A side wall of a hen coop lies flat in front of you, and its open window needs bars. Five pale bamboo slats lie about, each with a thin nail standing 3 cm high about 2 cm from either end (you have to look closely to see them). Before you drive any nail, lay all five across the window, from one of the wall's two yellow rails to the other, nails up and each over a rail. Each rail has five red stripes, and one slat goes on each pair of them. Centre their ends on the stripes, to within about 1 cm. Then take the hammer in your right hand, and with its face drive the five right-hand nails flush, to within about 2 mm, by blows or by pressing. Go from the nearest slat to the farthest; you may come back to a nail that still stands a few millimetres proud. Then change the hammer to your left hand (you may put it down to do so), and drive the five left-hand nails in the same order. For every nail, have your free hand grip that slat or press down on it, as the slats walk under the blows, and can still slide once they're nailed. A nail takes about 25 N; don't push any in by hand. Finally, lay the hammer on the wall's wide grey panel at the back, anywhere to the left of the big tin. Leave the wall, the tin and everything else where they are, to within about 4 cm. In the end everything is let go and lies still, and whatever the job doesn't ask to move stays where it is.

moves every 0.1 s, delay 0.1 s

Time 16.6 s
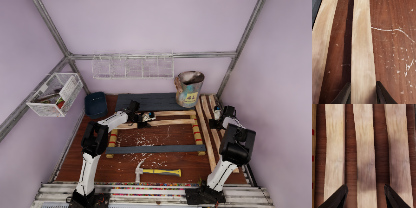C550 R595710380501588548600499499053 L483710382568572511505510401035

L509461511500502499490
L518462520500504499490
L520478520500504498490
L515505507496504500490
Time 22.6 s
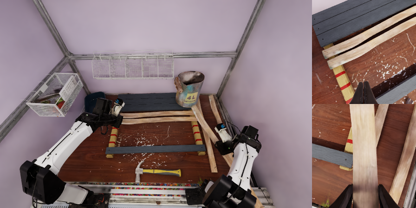C550 R577685331485589543594500534035 L441667364528579555589500455000

R415499512502465502490 L491508498497497503500
R418499519502469502490 L492507499497497503500
R423500527502472502490 L493507499497497503500
R427499533503475501490 L495506499498498502500
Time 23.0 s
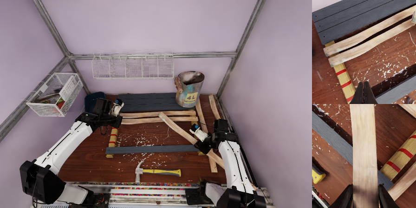C550 R547687333466589530570503571035 L440668364526580555590501456000

R430495539506476500490 L497505500
R429491543508475501490 L499504500
R428491545508474501490 L500504500
R428493545508473502490 L501503500
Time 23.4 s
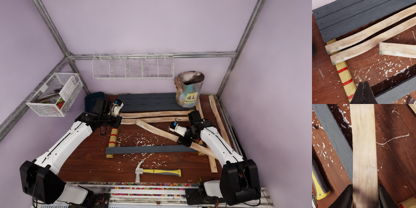C550 R523691343458589515545506589035 L438669363524581554591501458000

R427495543507471503490 L501502500
R427496540507469503490
R436500532506472504490
R446505521504475504490
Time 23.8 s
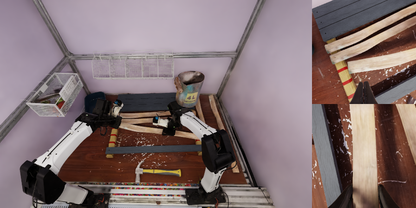C550 R501694358455589506518502598035 L438669363524581554591501458000

R467512507502483503490
R480516502501488503490
R489512498501493503490
R491508499502495504490
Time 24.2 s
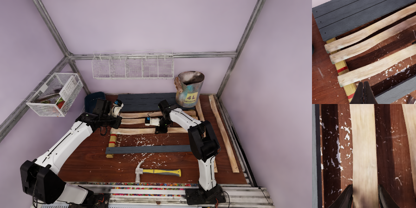C550 R491702362455589500503502600035 L438669363524581554591501458000

R492502497502496504490
R493498496501496504490
R493495496501496503490
R493494495500496503490
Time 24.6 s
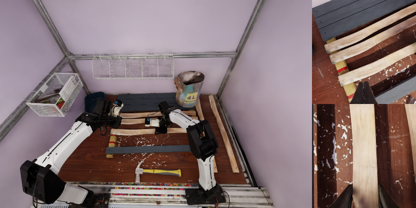C550 R491704363454589501502500600035 L438669363524581554591501458000

R494495495500497503490
R494495495500497503490
R494495495500497503490
R496496496500498502490
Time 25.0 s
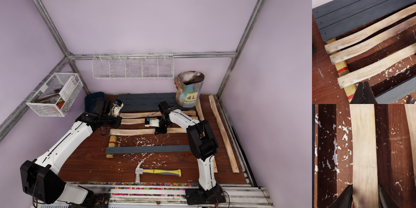C550 R490704363453588500501500600035 L438669363524581554591501458000

R498496497
R500497499
R501497500
R501497500
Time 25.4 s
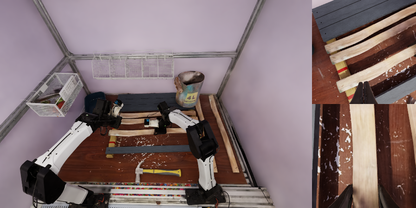C550 R489704362452588499499501600035 L438669363524581554591501458000

R501497500
R501497500
R500496501
R500495501
R500496501
R500496501
R499504501
R499512501502500501490
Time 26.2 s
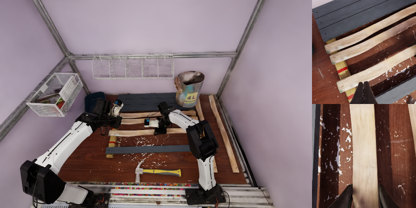C550 R489704362452588499499501600035 L438669363524581554591501458000

R499519501
R498521501
R497513504
R497509505
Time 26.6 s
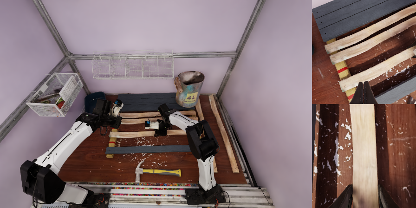C550 R489707361452588500499500600035 L438669363524581554591501458000

R497508503
R498509501
R499509500
R500509499
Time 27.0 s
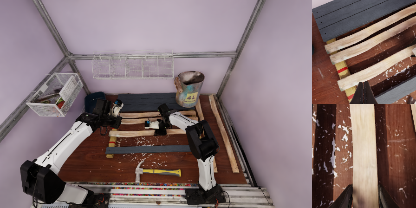C550 R489707362451587502499497600035 L438669363524581554591501458000

R500509498498500499514
R500508498498500499509
R500506498498500499508
R502503498
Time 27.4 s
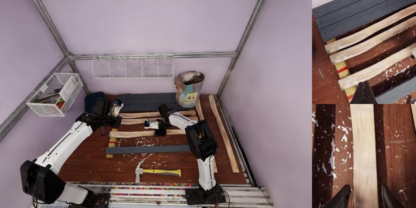C550 R488708362450587502498497600044 L438669363524581554591501458000

R502498499
R502491499
R501476499
R499462500
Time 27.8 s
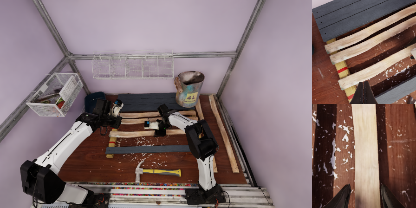C550 R488708361451587500498499600044 L438669363524581554591501458000

R505454502499504498500
R512452501499507498500
R531459503497516496500
R546465506497523495500
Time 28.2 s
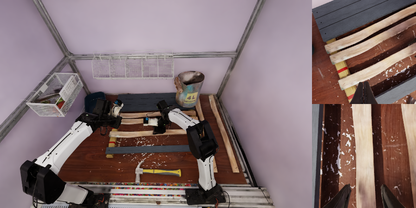C550 R488700362451587499500501600044 L438669363524581554591501458000

R564475513496532493500
R575485516495537491500
R580494514494539490500
R580497514494539490500
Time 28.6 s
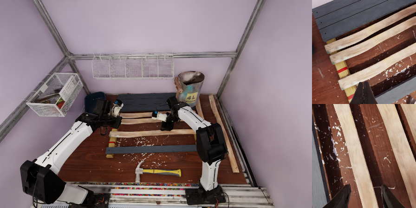C550 R504694366455589508528506596044 L438669363524581554591501458000

R581496514495539490500
R582493515496538491500
R583493515496538491504
R583495513496537491500
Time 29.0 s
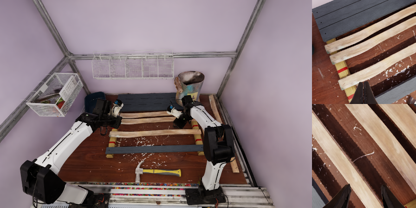C550 R528696372466592517562509578044 L438669363524581554591501458000

R581497512496537491500
R579500512496538491500
R577504514496539491500
R577509515496540491500
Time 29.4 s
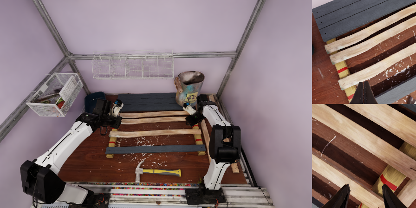C550 R554697377479595523589508546047 L438669363524581554591501458000

R575514514497540492500
R573515514498540491500
R556517512499531492500
R540519511501523492500
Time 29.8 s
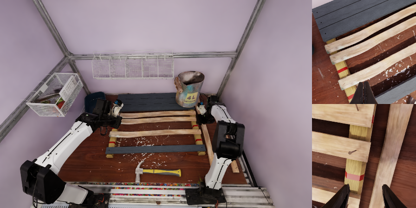C550 R572704379490597522599506514047 L438669363524581554591501458000

R524517508502514493500
R515514505502509494500
R512509502501506495500
R511505501500505495500
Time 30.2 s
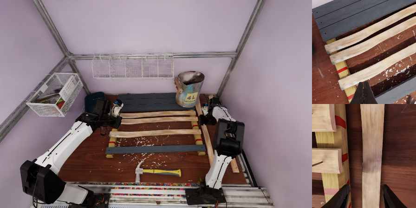C550 R577709381496597524600504502047 L438669363524581554591501458000

R511502500500504495500
R510501499499504496500
R510501498499503496500
R510501498499503496500
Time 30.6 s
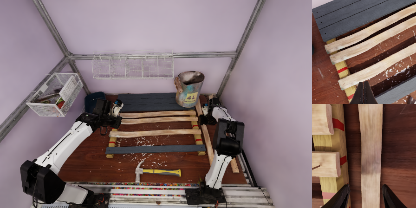C550 R578710382496597525600504500047 L438669363524581554591501458000

R509501498499502496500
R506501499499502497500
R503501499
hold
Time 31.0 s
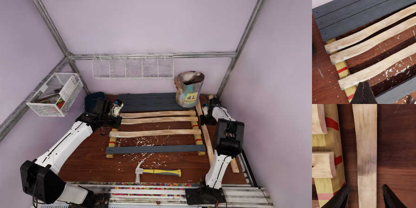C550 R579710382500597524600500498047 L438669363524581554591501458000

hold
hold
hold
R500508500499500503500
R500517500498500505500
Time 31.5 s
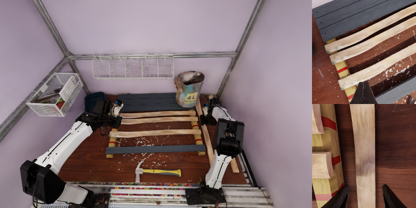C550 R580710382501597524600500498047 L438669363524581554591501458000

R499522500498499504500
R499523501500499503500
R499513502
R499504503502499502500
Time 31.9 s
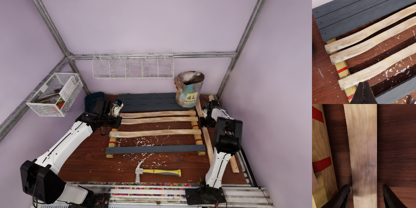C550 R580717381499598520600501497047 L438669363524581554591501458000

R499500504502499502500
R498500502
R498500501
R498500501
R498500501
R498500501
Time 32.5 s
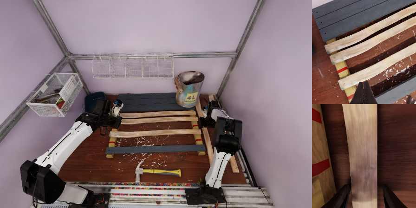C550 R580718381499598521600502497047 L438669363524581554591501458000

R498500501501499502460
R498499501501499502460
R499499501501499501466
R499499501501499501465
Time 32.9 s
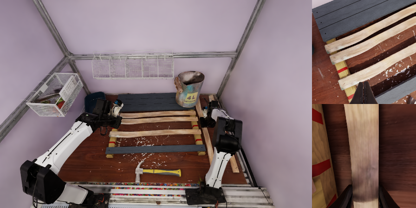C550 R580718381498598522600502497035 L438669363524581554591501458000

R503497501501499501465
R506495501
R515491501
R523488501
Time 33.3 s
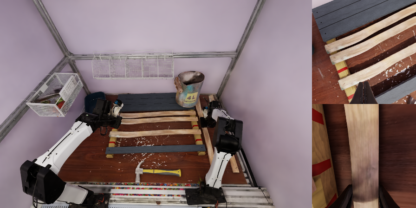C550 R580718381496597522600504497035 L438669363524581554591501458000

R530482502
R531476503
R524455502
R517438499501497499490
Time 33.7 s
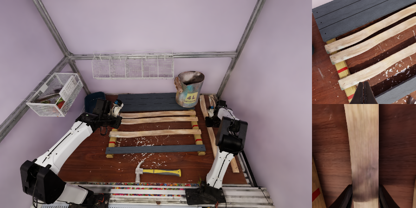C550 R590715381497598521600504495035 L438669363524581554591501458000

R510432482501496499490
R505431463501496499490
R501440436500495500490
R500449419501495499490
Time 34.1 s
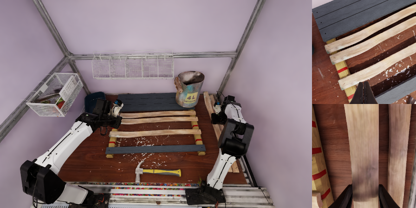C550 R595701376497598521600504496035 L438669363524581554591501458000

R498461411501493499490
R497468412501492499490
R488472426502487499490
R479474436503483499490
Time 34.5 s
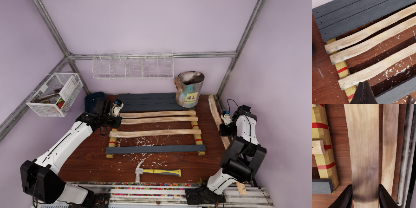C550 R596691348496598520600505497035 L438669363524581554591501458000

R459479453503475499490
R445483464502470500490
R432487479502465500490
R424489488501462501490
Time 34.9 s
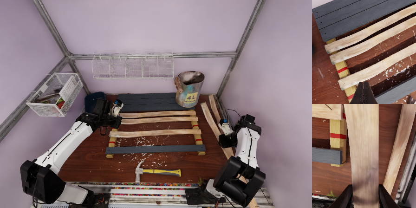C550 R585686333493598520598503518035 L438669363524581554591501458000

R421492498501462501490
R422493503501464501490
R425495511501466501490
R427496516502468501490
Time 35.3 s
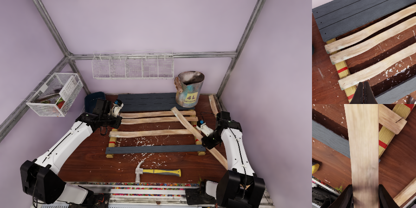C550 R560685333485598514582504557035 L438669363524581554591501458000

R430496524502470501490
R430493532504471502490
R431491538505473502490
R431492540506473503490
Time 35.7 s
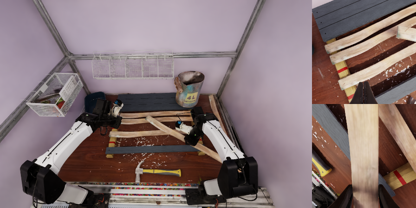C550 R534688340481598504553507585035 L438669363524581554591501458000

R431493544505473503490
R432494546505473503490
R433494550504474503490
R435495550503474503490
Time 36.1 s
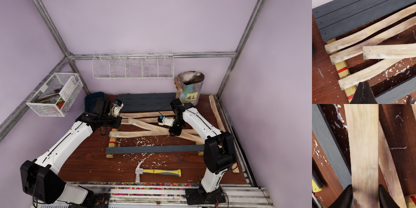C550 R512690357479598502528504596035 L438669363524581554591501458000

R441497546502476502490
R446500539501477501490
R460506523499482501490
R471512511498485500490
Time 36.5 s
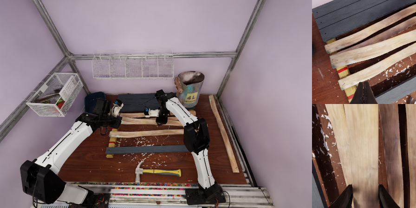C550 R495693374478597502509500600035 L438669363524581554591501458000

R486517497496490500490
R492519494498493500490
R494514493499496501490
R494510494500497502490
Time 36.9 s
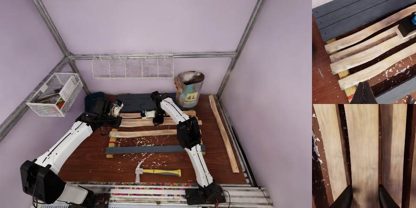C550 R491702376480598496501505600035 L438669363524581554591501458000

R492498498502497503490
R491492499503497503490
R492489498502497503490
R493489496501497503490
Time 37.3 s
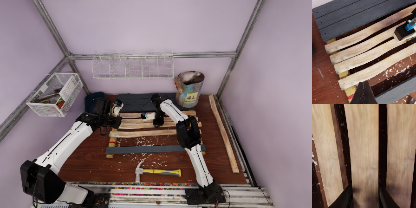C550 R491706376480598496501505600035 L438669363524581554591501458000

R493489495501497502490
R494489495501497502490
R494489495
R496489497
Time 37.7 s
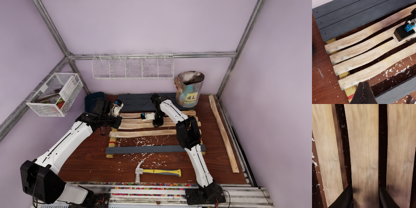C550 R490706376479598496499504600035 L438669363524581554591501458000

R498490499
R500490501
R501490501
R501491501
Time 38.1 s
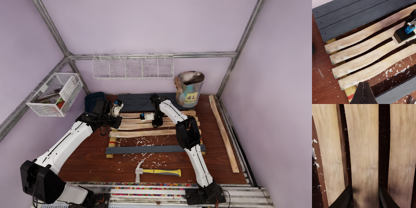C550 R489705375478597495498504600035 L438669363524581554591501458000

R501494501
R501498500
hold
R501502500
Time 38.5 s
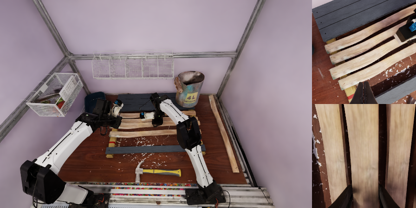C550 R489703375477597497498503600035 L438669363524581554591501458000

R501502500
R501502500
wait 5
R500510500
R500517500500501499490
R500523500
R499522503
R498514505
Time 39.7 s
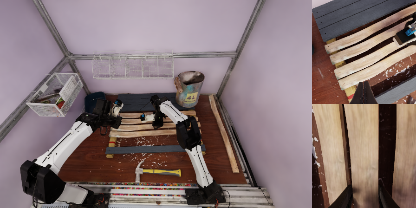C550 R490707374479598494498505600035 L438669363524581554591501458000

R497509506
R498506504
R499505503
R499505502
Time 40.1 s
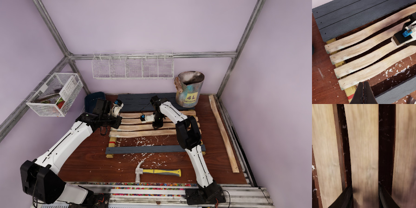C550 R490709375478597496498503600035 L438669363524581554591501458000

R500506501
R500505501500501499514
R500505500499501499509
R500502500499501499508
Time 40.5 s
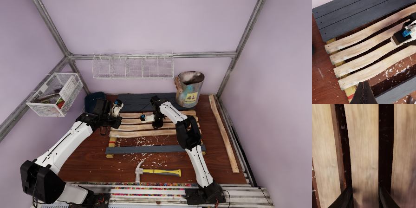C550 R489709375478597497498503600040 L438669363524581554591501458000

R501501500
R500496500
R500491501
R500477501
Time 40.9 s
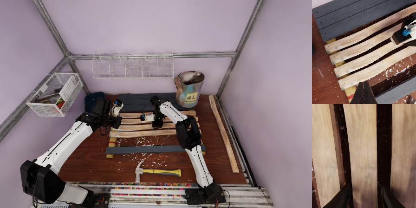C550 R489708376477597497499502600044 L438669363524581554591501458000

R501467500
R512464499498503498500
R523469497497506498500
R545482495496513497500
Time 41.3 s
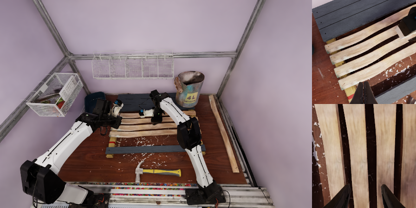C550 R488697378475597501499499600044 L438669363524581554591501458000

R562482499500519499500
R577480504504525501500
R581479511509528503500
R580484514511528504500
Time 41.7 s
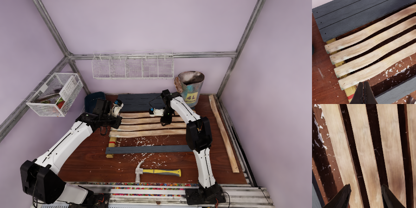C550 R507694375477597501519504598044 L438669363524581554591501458000

R578491513510528503500
R577495510508527503505
R577495507508527504505
R578495502507527504505
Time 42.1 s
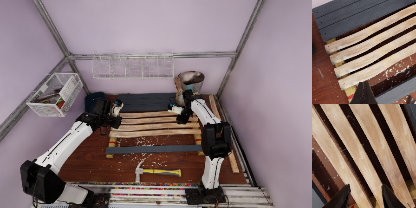C550 R534692376477596515548498588047 L438669363524581554591501458000

R578494499507526505500
R575495500507526505500
R573499500507526505500
R570505503507528504500
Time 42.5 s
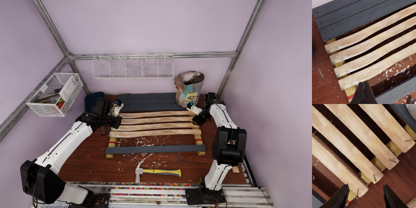C550 R561691375480595526573497568049 L438669363524581554591501458000

R569509506508529504500
R568512512509531503500
R568515516510532502500
R569521520510534502500
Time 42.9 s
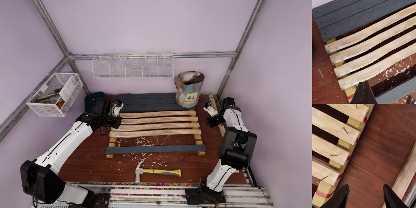C550 R584694375488592537591495541049 L438669363524581554591501458000

R570529521508535502500
R561536518506530502500
R552536516505526501500
R533530512504517499500
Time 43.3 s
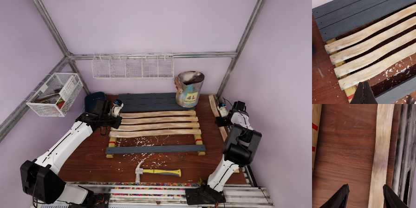C550 R604702379499589545599496510049 L438669363524581554591501458000

R520526509503510498500
R511519505502505498500
R509513504501503498500
R508510503500503498500
